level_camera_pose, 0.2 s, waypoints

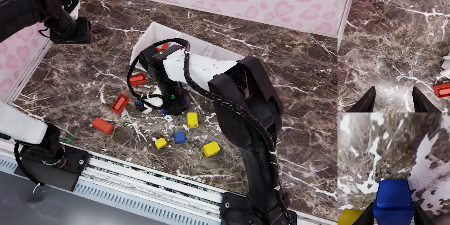R 24 697 360, 13 99 3, -26 0 97, 53. L -276 563 524, -1 92 40, 100 0 2, 51. Camera 714, 0 90 43, 100 -1 0
R506674340513599503474500597053 L431641381499592540600500502051

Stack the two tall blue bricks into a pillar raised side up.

R505674340513599504474500597054
